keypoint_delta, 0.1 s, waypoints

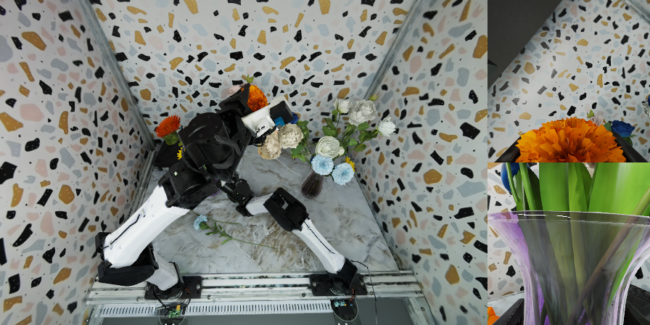R -151 732 558, -79 -33 51, 55 -1 84, 75. L 29 257 401, 38 -20 90, 62 78 -9, 64. Camera 881, 1 76 64, 100 -1 0

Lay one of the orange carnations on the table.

R500499500504501506497502495 L447532496491528499492545516
